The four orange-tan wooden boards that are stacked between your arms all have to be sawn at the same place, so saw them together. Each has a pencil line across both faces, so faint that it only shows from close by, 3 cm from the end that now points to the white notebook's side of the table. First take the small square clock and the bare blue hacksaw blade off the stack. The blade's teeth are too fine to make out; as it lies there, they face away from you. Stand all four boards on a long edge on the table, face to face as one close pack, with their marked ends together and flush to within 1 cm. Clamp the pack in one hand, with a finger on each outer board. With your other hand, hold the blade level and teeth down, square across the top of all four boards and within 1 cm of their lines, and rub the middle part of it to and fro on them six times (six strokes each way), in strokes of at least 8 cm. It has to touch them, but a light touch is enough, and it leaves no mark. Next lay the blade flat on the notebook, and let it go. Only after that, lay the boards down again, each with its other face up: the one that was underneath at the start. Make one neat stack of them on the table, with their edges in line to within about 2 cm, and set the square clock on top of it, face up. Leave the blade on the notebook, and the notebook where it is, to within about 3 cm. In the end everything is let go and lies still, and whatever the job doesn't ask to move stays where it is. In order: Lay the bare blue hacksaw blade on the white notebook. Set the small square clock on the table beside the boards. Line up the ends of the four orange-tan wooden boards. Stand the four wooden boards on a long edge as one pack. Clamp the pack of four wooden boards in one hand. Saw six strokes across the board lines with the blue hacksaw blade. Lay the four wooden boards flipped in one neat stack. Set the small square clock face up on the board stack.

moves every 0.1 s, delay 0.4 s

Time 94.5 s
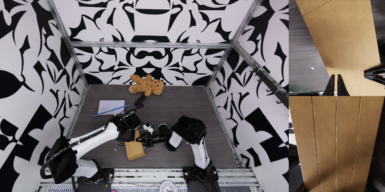C551 R490712324402519490518598506065 L475701325499598518600502495007

L501502501
L503505502501501499500
L501511501500502499500
L500516500500503500500
R501504501499501497490 L496519495497502501500
R501506501499501496490 L494520491494501502500
R501510500498501493514 L494516490494500503500
R502512499497501490507 L492517487492500504500
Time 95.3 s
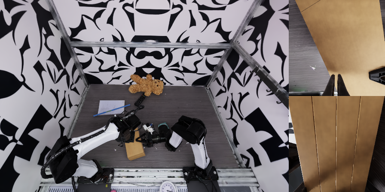C551 R490712324402519490518598506065 L473703324497599517600504493007

R506515498498501484522 L492517487492500504500
R510520497499500479514 L493517488493499503500
R518519497500499476515 L495517489493499503500
R524522499501499474506 L496517490493499503500
R531521499500498474500 L498517490493499503500
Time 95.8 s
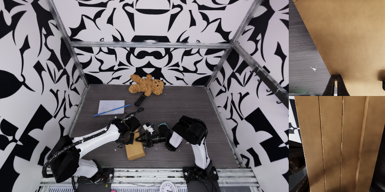C551 R490711324403521490520598507077 L472707323495599515599506491007

R536522499499497475500 L500517491493499503500
R545519501498496473500 L501516491493499503500
R551514499497494471500 L500516490493499504500
R545515494495494473500 L498516489493498504500
R548513492493493473500 L497515489493499504500
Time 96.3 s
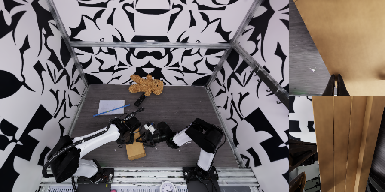C551 R495711323408539490538592512094 L473707324496599516599505491007

R551513492492493471500 L498515489492499503500
R556504497493494471500 L498514489492499503500
R554497501495495471500 L499509491494499502500
R553497501496495470500 L499504492495499501500
R548501497494495472500 L500502493496499501500
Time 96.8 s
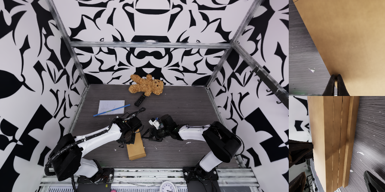C551 R506708329418556490554582519094 L474707324494599516599507491007

R547505496495496470500 L503492499499500499500
R546509497495496467500 L507482504502502496500
R546512497494496464500 L506475511506508493505
R547514497493496462500 L507469519510514490505
R549516494493497461495 L494470524514519488517
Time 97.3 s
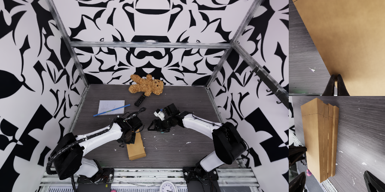C551 R517701340431573496569567527094 L474707324493599515599508490007

R551515491492496460495 L482474527516521488515
R550513489492496461495 L473481527517522489522
R549511489492496462500 L471486525518524491515
R543510482491496468500 L484489521515521492508
R541508482490496470500 L487487523516522492514
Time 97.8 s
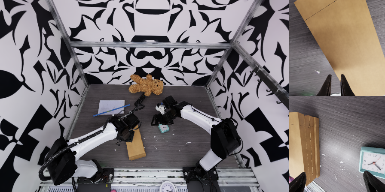C551 R524699350456590503585541532091 L472700328501597522598504479021

R539507482490496471500 L487485526517522492514
R535506483490496474500 L487485525517519492508
R530506480490496478500 L489484523517519491515
R527506477489497482500 L495484520517519491515
R524505477488497485500 L495484519516517491508
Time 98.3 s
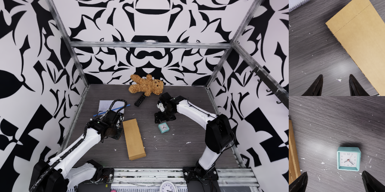C551 R532700356481598507593515534088 L457698334512593535592502461049

R522505478488497486500 L498483518515516491500
R522505477488498487500 L500484516513512492500
R522505475487498487500 L501486515511508493500
R523505474487498487500 L502488513509504494500
R522505474487498487500 L500489513507502495500
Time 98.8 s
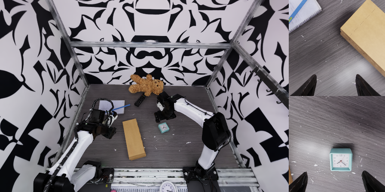C551 R533700358491599509593505535088 L448697339522588542586502449067

R522505474487498488500 L498491512507500495500
R522505474487498488500 L497491513506499495500
R522505474488498489500 L500490512507500496500
R520504476489499490500 L503489511507501496500
R517502478490499492500 L504489511507501496500
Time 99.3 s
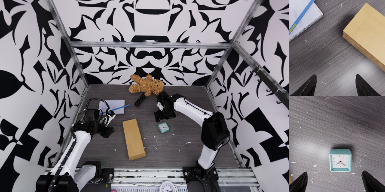C551 R533700358492599509593504535088 L445696341527586544584502445067

R514502480491499493500 L505489511507501496500
R511501484493500495500 L505489511507501496500
R508501488495500496500 L505489511507501496500
R505500492496500498500 L504490510506501496500
R503500495 L503491507505501497500
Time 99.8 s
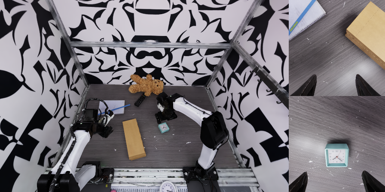C551 R537701355498600504593500537088 L444697341526586544585502447067

R501500498 L501493505503500498500
L501495503
L500497502
L499498501
L499498501
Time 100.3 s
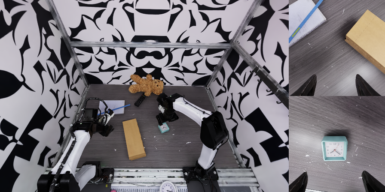C551 R539701352502600498593499537088 L445695343529583548584501446067

L499498501
L499498501
L499498501
L499498501
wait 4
R497505503502500501500
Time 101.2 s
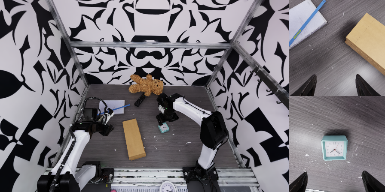C551 R539701352502600498593499537088 L445694344530582549584501446067

R495509506503500502500
R495522507503500502500
R496534505502500501500
R499545500
R500546499
R501539497500501499500
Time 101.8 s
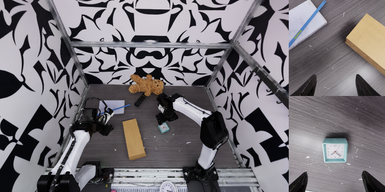C551 R538702354501600501593499537088 L445694344530582549584502446067

R501532497499501499500
R501522496
R503516494
R504510493498500499500
R504507493
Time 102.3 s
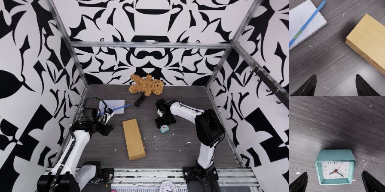C551 R538716354501600500593499537088 L445694344530582549584502446067

R503506494498500499465
R504506494498500498465
R504506494498500498481
R504505494498501499494
R503505493498500499494
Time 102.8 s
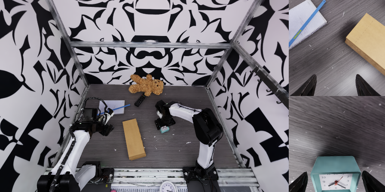C551 R538720354501600500593499537080 L445694344530582549584501446067

R503505494498500499493
R506500491497500498490
R508494488496500497490
R507483489496500497504
R507472489496500497500
R503467494498500499500
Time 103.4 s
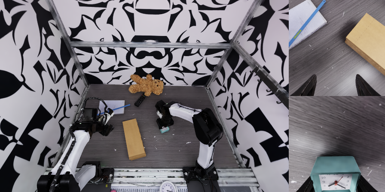C551 R538720354501600500593499537060 L445694344530582549584501446067

R497464503503501502490
R496469505504501503490
R497475503504500502504
R498480502503500502500
R498483502503500502500
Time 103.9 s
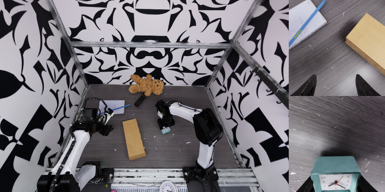C551 R539718351504600495593498538060 L445694344530582549584501446067

R498483502504500502490
R497483503504500502490
R497484503504500502504
R498489503
R499496501
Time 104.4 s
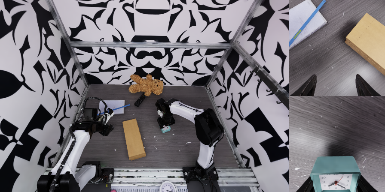C551 R539714352504600495593498538060 L445694344530582549584501446067

R500501500499501500490
hold
R500501500500501500504
R498495494498503499500
R497489488497505497500
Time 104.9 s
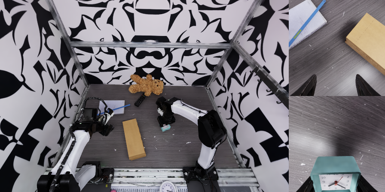C551 R538710352502600499593499538060 L445694344530582549584501446067

R483477481497506497490
R472468477498508498490
R465473475499508499504
R465483475499509499500
R468494476498509498500
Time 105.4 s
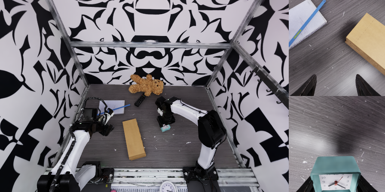C551 R537708351503600497593498536060 L445694344530582549584501446067

R480501484498508498490
R478506485498507497490
R475510482497507497504
R467509480498507497500
R473509483498505497500
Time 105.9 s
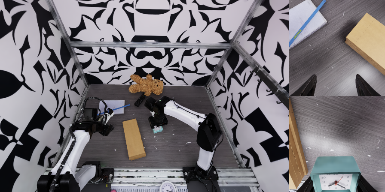C551 R522697343501600500595499532060 L445694344530582549584501446067

R474508483498505497490
R473508483498506497490
R467508480499506497504
R474509483499504497500
R475511483499503497500
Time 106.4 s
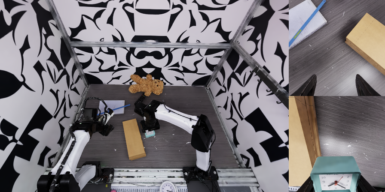C551 R509697335501600499596499528060 L445694344530582549584501446067

R474512485499503497490
R471512486499503497490
R471516486500502498504
R474519486500500498500
R484521492
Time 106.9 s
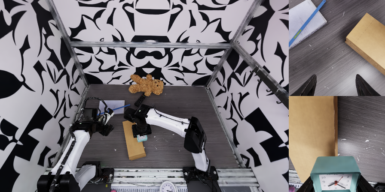C551 R496697328501600499597500526060 L445694344530582549584501446067

R490522498500500498490
R497519501
R500517502500501497504
R501517501499501497500
R502517501499501496500
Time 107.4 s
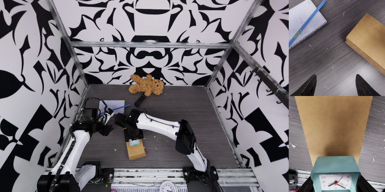C551 R486700323500600499596500526060 L445694344530582549584501446067

R502517501499500496528
R502517501499500496528
R502516501499500497519
R502516501500500497500
R502514501500500497500
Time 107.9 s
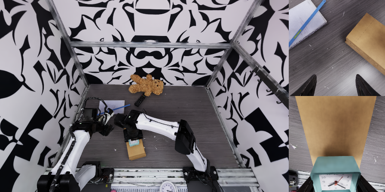C551 R485700323500600499597500526060 L445694344530582549584501446067

R502511501
R505501500499500497500
R509493498499500496500
R508480498499500497500
R506469499
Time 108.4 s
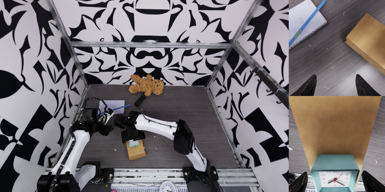C551 R485703323502600498597499526088 L445694344530582549584501446067

R502460503502499503500
R503459505503499506500
R518465508505498509500
R530462511507497514500
R527463510507497515500
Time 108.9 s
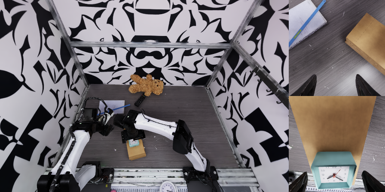C551 R485700323503600498597498526088 L445694344530582549584501446067

R524465513507498516500
R522474511507497515500
R533483507505496512500
R525482507505497511500
R521479507505497512500
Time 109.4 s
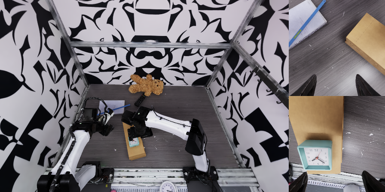C551 R495691323497600501596503527088 L445694344530582549584501446067

R518481506505497512500
R522485504503498510500
R520484504503498509500
R514484503504498508500
R508486502503497507500
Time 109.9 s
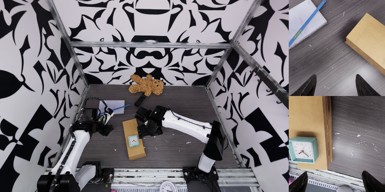C551 R508689325488599505596510528088 L445694344530582549584501446067

R507488502503498506500
R506488502502499506500
R507489501502500506500
R507488501503500506500
R507488501503500505500
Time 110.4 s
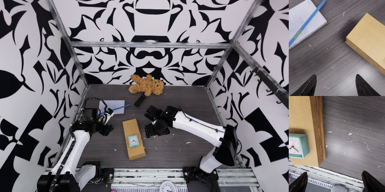C551 R515687326484599506595514527088 L445694344530582549584501446067

R507488502503500505500
R505489502502500505500
R503490502502499504500
R501490501502499504500
R500490501502498504500
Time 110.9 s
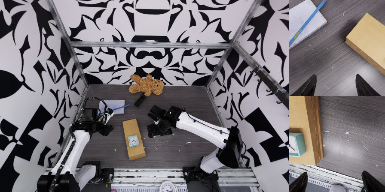C551 R519687326483598506595515526088 L445694344530582549584501446067

R500490501502498504500
R500490501502499504500
R499491500502499504500
R499494500502499503500
R499497501
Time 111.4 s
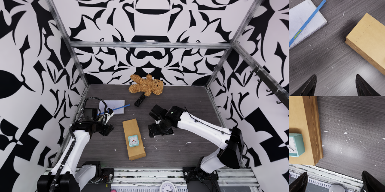C551 R520686326482598507595515526088 L445694344530582549584501446067

hold
hold
hold
hold
hold
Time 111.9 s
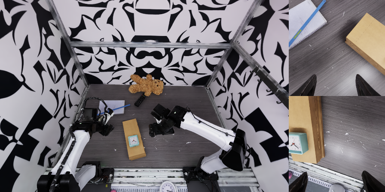C551 R520684326479597509595518527088 L445694344530582549584501446067

hold
hold
hold
hold
hold
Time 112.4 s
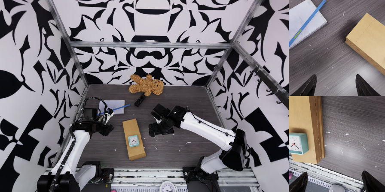C551 R520684326478597509594518527088 L445694344530582549584501446067

hold
hold
hold
hold
hold
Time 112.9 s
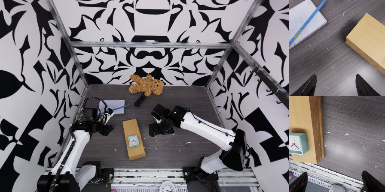C551 R520684326478597509594518527088 L445694344530582549584501446067

done
